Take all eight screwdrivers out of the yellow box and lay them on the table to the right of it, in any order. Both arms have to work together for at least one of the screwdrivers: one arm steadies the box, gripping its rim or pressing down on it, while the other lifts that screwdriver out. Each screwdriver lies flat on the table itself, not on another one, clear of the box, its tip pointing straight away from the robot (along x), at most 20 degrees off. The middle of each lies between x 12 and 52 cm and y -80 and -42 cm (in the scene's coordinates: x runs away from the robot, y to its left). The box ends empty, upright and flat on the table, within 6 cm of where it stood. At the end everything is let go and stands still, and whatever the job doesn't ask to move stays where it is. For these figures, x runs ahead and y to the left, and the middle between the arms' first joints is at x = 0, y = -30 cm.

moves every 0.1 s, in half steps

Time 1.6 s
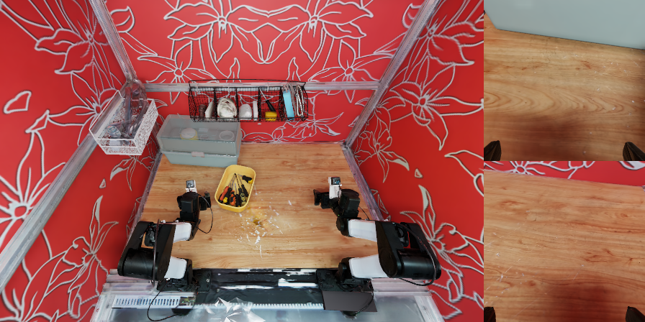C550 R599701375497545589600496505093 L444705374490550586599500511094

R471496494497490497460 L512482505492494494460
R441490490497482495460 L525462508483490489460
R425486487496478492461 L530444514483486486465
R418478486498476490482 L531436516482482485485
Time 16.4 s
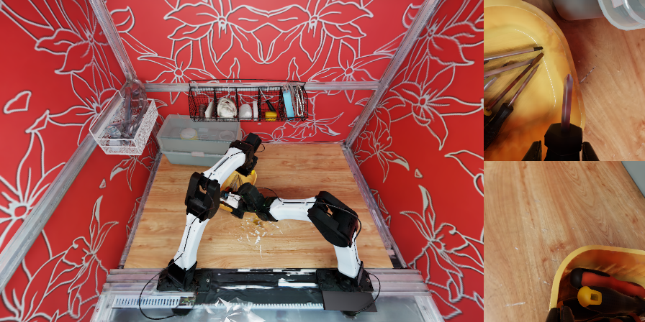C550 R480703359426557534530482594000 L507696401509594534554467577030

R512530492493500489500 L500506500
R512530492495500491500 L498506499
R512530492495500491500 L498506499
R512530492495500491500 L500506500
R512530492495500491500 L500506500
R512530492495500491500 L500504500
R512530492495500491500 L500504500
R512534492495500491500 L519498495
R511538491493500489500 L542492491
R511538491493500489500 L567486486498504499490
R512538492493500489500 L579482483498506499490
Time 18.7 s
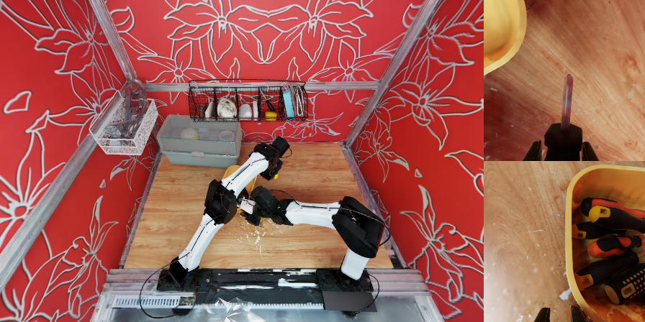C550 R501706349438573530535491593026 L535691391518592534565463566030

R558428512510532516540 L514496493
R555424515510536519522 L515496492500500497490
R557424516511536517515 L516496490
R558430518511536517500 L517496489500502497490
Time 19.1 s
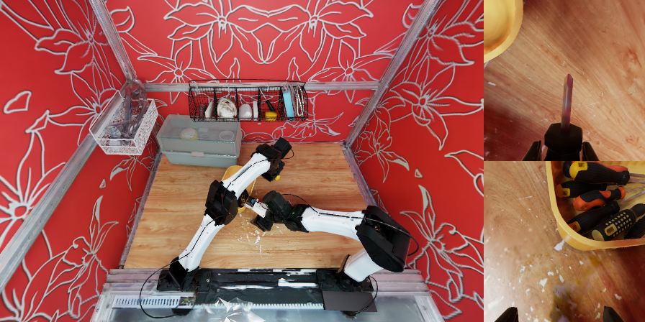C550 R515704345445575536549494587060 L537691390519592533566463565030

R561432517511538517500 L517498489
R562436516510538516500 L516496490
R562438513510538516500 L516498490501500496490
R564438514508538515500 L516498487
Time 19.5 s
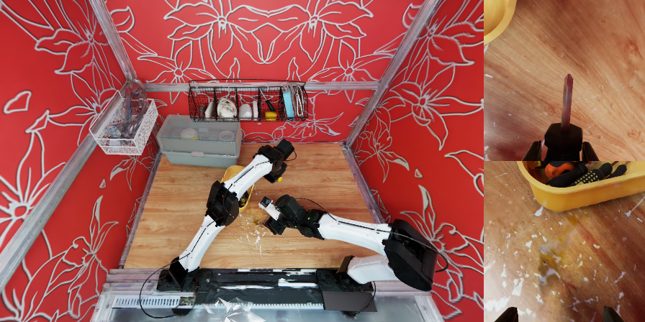C550 R529702341452577542563497578060 L539692388519593533568463564030

R565442513510538513500 L517498486501502496490
R567444514508536512500 L517488486502502494490
R569446514508536512500 L521478484504502493490
R571446515508536512500 L522474480505504491490
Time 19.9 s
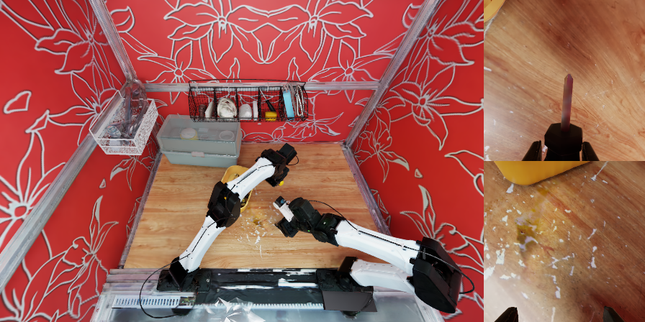C550 R541700339459579546574499568060 L541696385519593531570465563030

R571448515508536509500 L525468477506504490490
R571446518508536509500 L526464472506504490490
R574446521508534506500 L529456475507504488490
R577448523508534506500 L530454473509504486490
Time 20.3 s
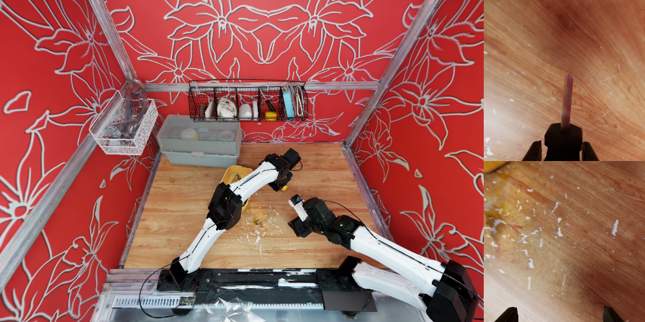C550 R557698337470582549586501551060 L545698380520593530573465559030

R577446526506532505500 L531458469507506485490
R574442530508530506500 L534460463507506485490
R570436532508528506500 L539460463507506485490
R562422541512524507500 L542458462507508485490
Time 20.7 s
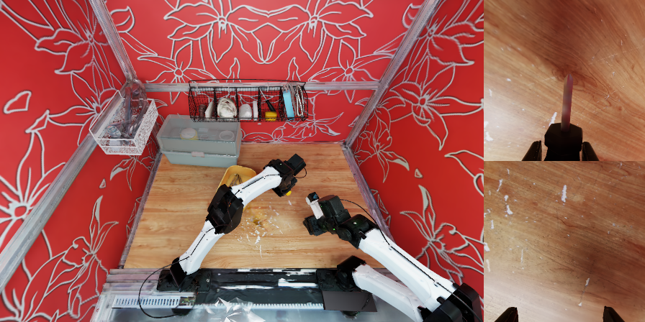C550 R574697336483587547595502532060 L550698373523593529575464555030

R558414549515522507500 L543460461507508485490
R560414553516520506500 L540462458507508485490
R562414557516520503500 L540462455507508485490
R562416560514518502500 L546460452509508484490
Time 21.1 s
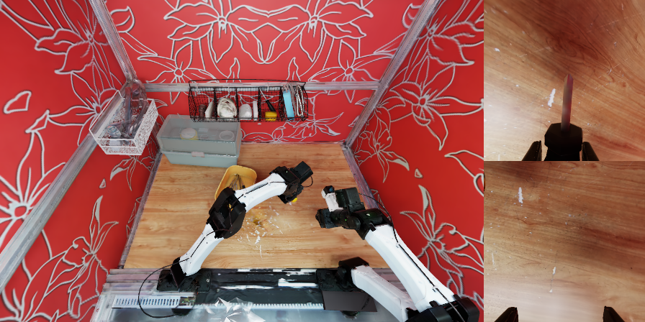C550 R585692338490589545599503516060 L555699366526592528578463550030

R564416564514518499500 L548458452509510484490
R566416568515518497500 L552460447507510482490
R567418569517518496500 L555462444507512482490
R571418570515518494500 L555464441507512482490
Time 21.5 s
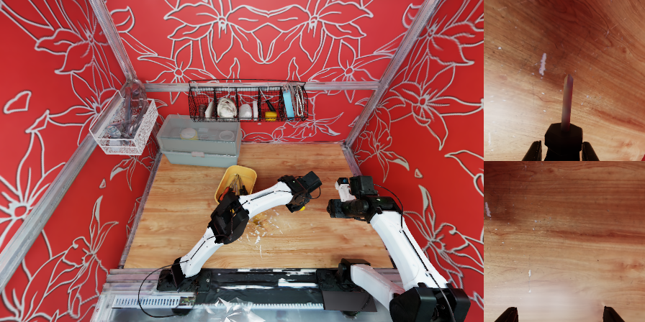C550 R596687342496591540600504501060 L562700356531591527581460543030

R574418570516520493500 L557464438507512482490
R577416573515520492500 L560462438507512482490
R579418571515520492500 L560460438507512482490
R583420569515522489500 L560464438506512484490
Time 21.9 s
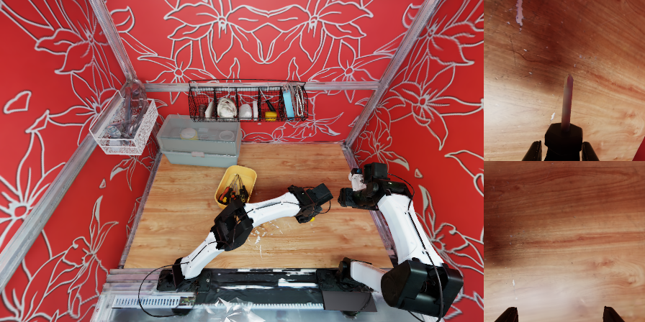C550 R609680348502594535599503484060 L572701343538589525583456533030

R587424568513522488500 L560468438506512484490
R576430561513520488500 L554472448504510485490
R556440552516512487500 L558480452504510485490
R533450541519504487500 L564490455504510485490
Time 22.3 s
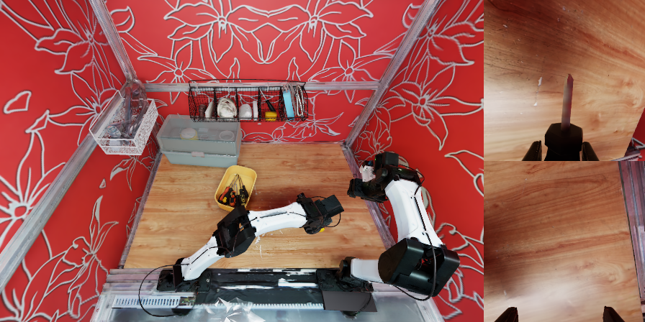C550 R617676352506595531597502475060 L579699332543587522584452525030

R523456535520500488500 L563498459504510485490
R522456539522500487500 L566518459505512488490
R523454541524500487500 L570528460503512490490
R522454542524500487500 L566522472503510490490
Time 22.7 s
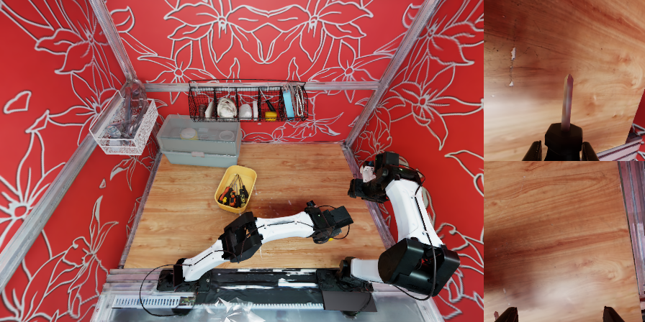C550 R618675352506595531597502475060 L587703324547586520584449519030

R521458541523500488500 L568532481505514488490
R516466534519500490500 L563536490505514488490
R512478523514500493500 L565538494503516487490
R505488512507500495500 L548524499503510490490
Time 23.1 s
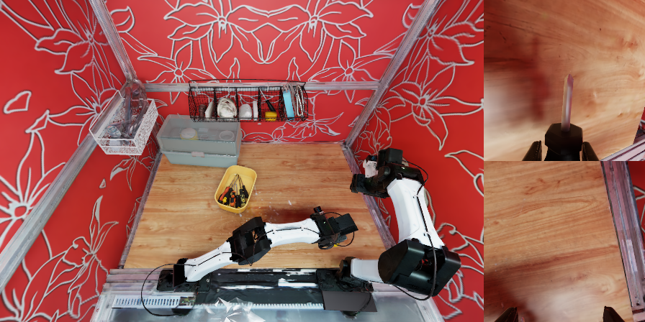C550 R620671357511592538597500474060 L595711322550585518584448513030

R503494505 L543518502502508491490
R502496501 L539510504503506490490
L541510503502504488490
L533516501501504493490
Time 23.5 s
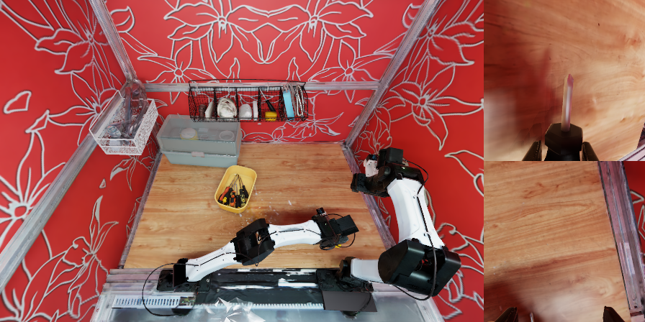C550 R620671357511591539597499474060 L598715322552584517583446511030

L530514502501502493490
L523510501502502494490
L517508501501502496490
L517508501501502493490
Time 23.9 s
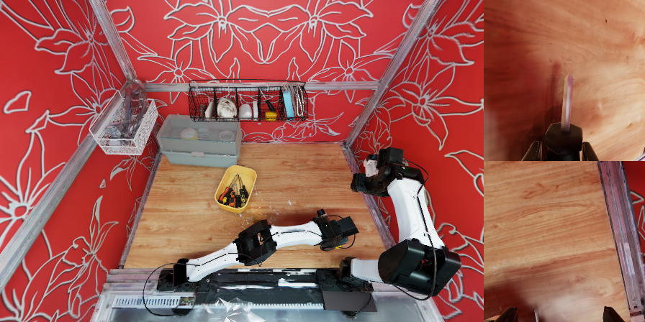C550 R620671357512591539597499474060 L600718322552584517584446510030

L517506501501502493490
L514510502501502493490
L510518501
L507518501
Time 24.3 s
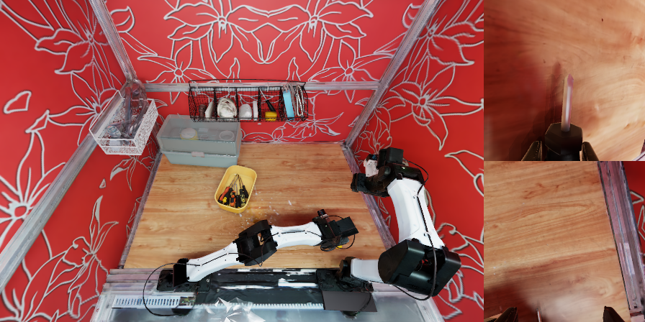C550 R620671357512591539597499474060 L601719322554583517583444510030

L507514501
L507510501
L507510501
L504512501
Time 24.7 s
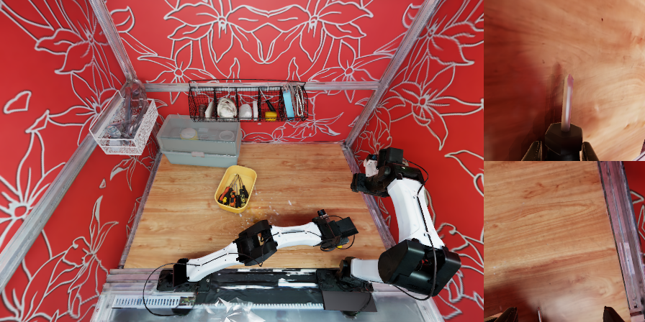C550 R620671357511591539597499474060 L601719322554582517582444510030

L504510501
L504510501
L502510501
L500508500
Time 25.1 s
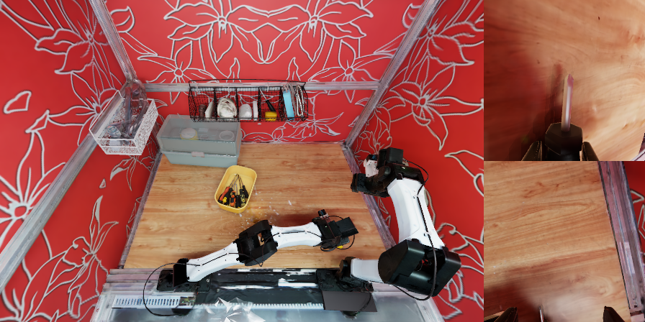C550 R620671357511591539597499474060 L602719322555582517582443509030

L499508502
L497508500
L497508500
L496508499
L496508499
L497508500
L496508499
L496508499
L496508499
L496508499
L496508499
L496508499
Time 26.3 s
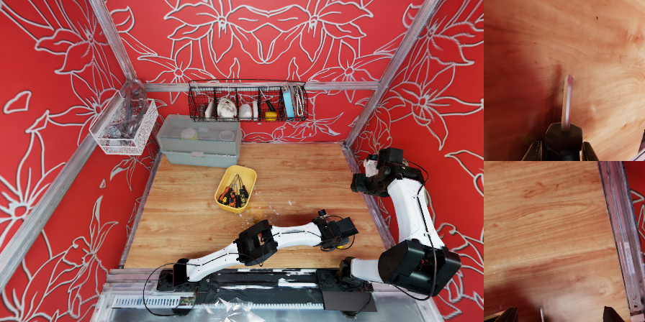C550 R620671357511591539597499474060 L602719322556581517581442509030

L496508499500500503515
L496508499499500504515
L496508499499500504514
L486514498498498509500
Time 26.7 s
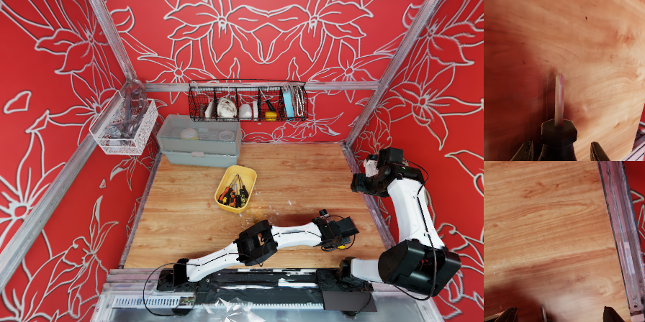C550 R620671357511591539597499474060 L604718322558580517580440509043

L486514498498500509500
L486516498498500509500
L467484496498500509500
L447452492499500507500
L417420493500502513500
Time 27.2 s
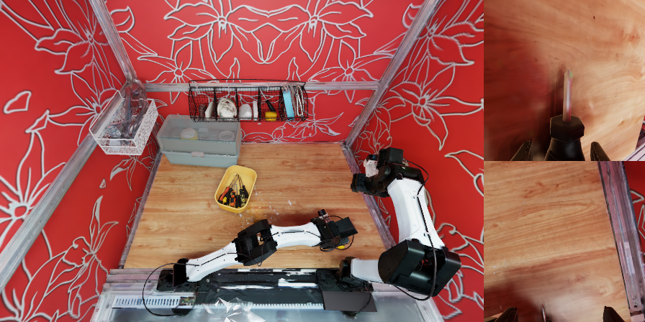C550 R620671357511591539597499474060 L599718321555582516582443509043

L402390499500506516500
L409380512501508511500
L422372528505510504500
L432368537507510495500
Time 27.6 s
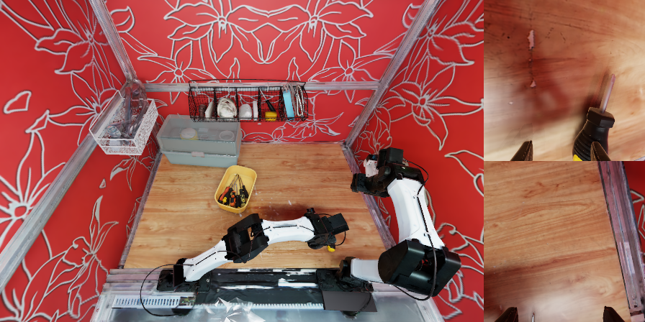C550 R620671357511591539597499474060 L581714321539591512591460507044

L438374542506512492492
L441384542508514491492
L443394543508514491495
L439404545509514492500
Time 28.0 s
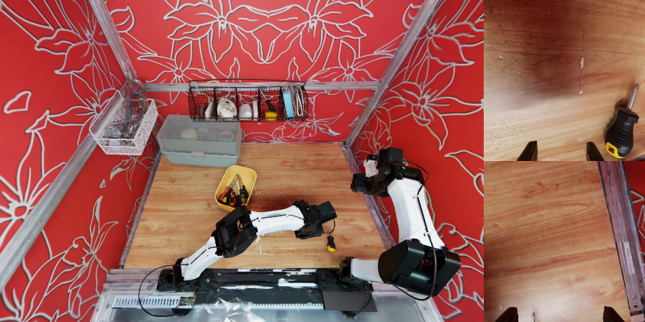C550 R620671357511591539597499474060 L568709327531594509595468503036

L440408546509514492500
L442410548509514492500
L440410549511516491500
L440414549512516492500
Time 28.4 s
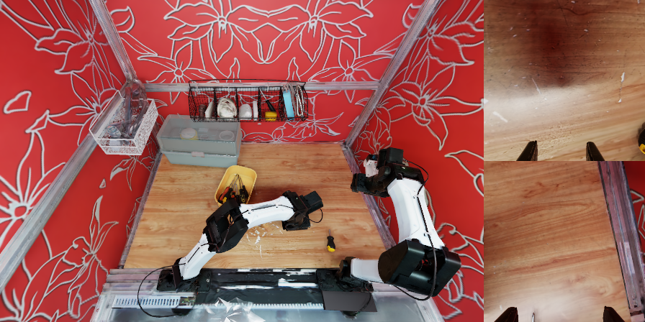C550 R620671357511591539597499474060 L554707333524597506597477498036

L438416549512516492500
L440418549512516492500
L438420549512516495500
L438422549512516495500
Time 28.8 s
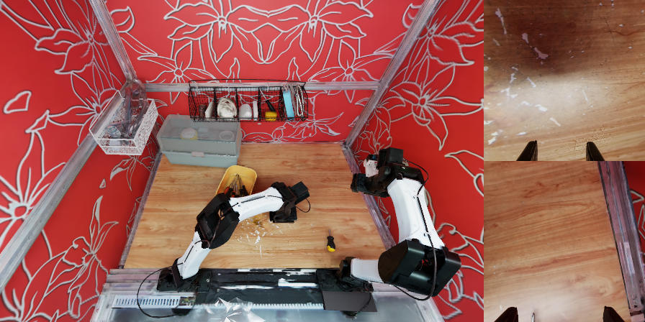C550 R620671357511591539597499474060 L542705340516599504598484492036

L436426551512516495500
L432428550514516496500
L432430550515516494500
L433430551517516496500
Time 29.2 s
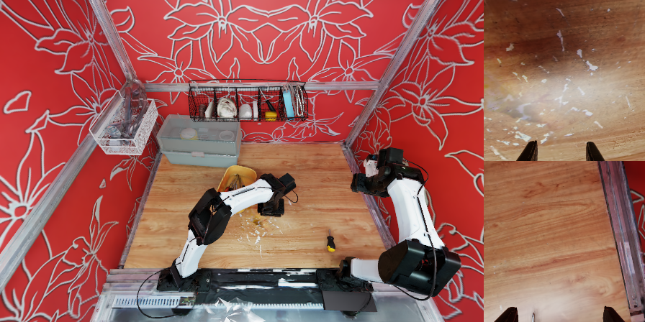C550 R620671357511591539597499474060 L530704345510600501599490487036

L432432553518516497500
L431432557520516498500
L427436559520516501500
L426436560520516501500
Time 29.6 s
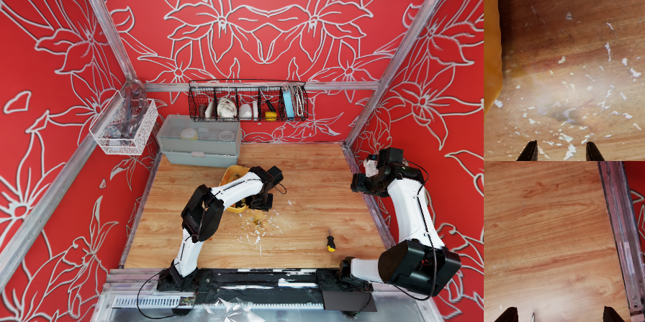C550 R620671357511591539597499474060 L516702352503600500598497480036

L424438559520516501500
L423440558522516502500
L423440558522516505500
L424440559522516505500
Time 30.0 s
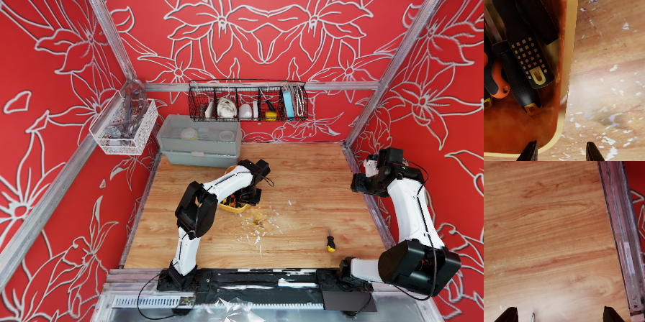C550 R620671357511591539597499474060 L503702358496600499596504474036

L423442561522516505500
L423444561523516504500
L430444559525516505500
L449444548524514502500
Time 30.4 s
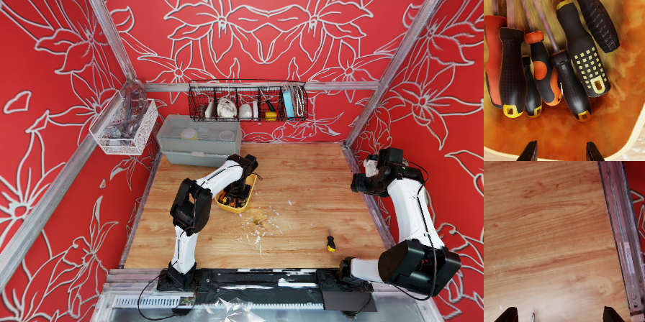C550 R620671357511591539597499474060 L490701364489599498594510468036

L460454542524512499500
L469462540525510498500
L472466539525508498500
L480464543528506495500
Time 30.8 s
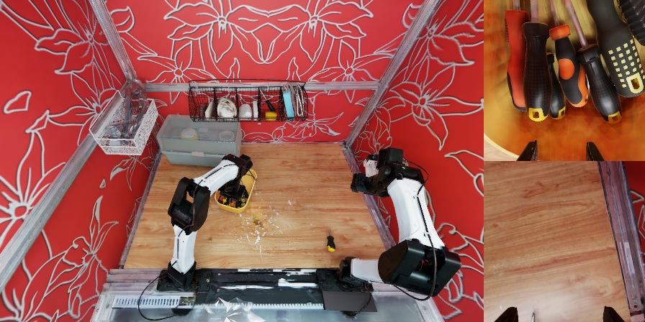C550 R620671357511591539597499474060 L484703365484599497592514463036

L487460544529504493500
L490460543528504492500
L492458543528502492500
L492458543528502492500
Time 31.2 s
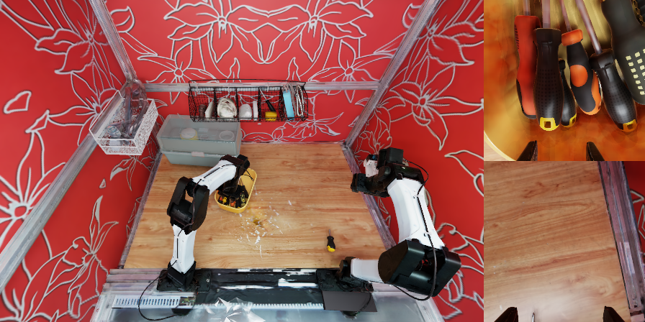C550 R620671357511591539597499474060 L481705367483599498591515461036

L491460542526502493500
L493460539526500493500
L498458537526500493500
L500458534525500492500
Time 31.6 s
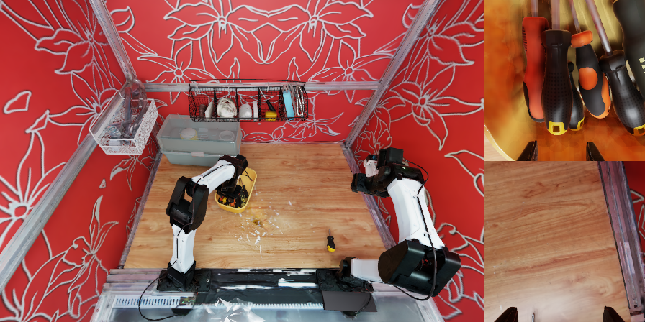C550 R620671357511591539597499474060 L480706368482598499590516460036

L503456534525498492500
L503456534526498491500
L504456532526498491500
L504456532525498492500
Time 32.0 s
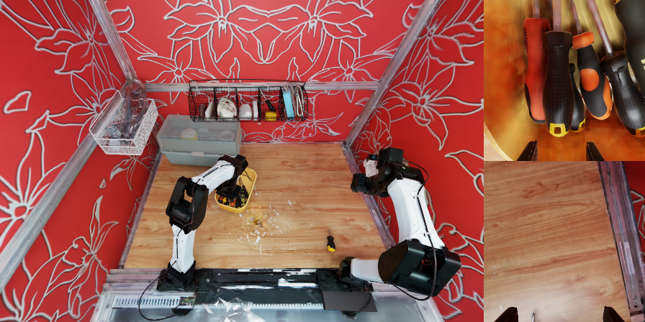C550 R620671357511591539597499474060 L480706368482598499590516460036

L506454531523498491500
L503460524519498493500
L503474515512498495500
L504490508
